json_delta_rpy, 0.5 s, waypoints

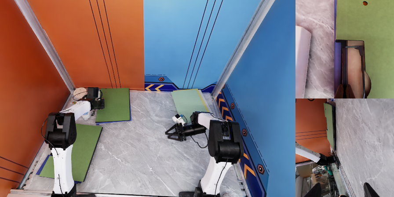R 297 -176 105, -5 94 -35, 1 -35 -94, 55. L 581 292 36, 61 8 -79, 9 -100 -4, 6. Camera -56 -40 835, 65 -2 -76, -2 -100 1

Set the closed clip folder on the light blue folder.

{"right": {"position": {"x": -0.1, "y": 0.0, "z": -0.1}, "rotation": {"roll": 0.0, "pitch": 0.0, "yaw": 0.1}, "grip": 0.59}, "left": {"position": {"x": 0.0, "y": -0.5, "z": 4.3}, "rotation": {"roll": -0.1, "pitch": 0.9, "yaw": -0.2}, "grip": 0.23}}
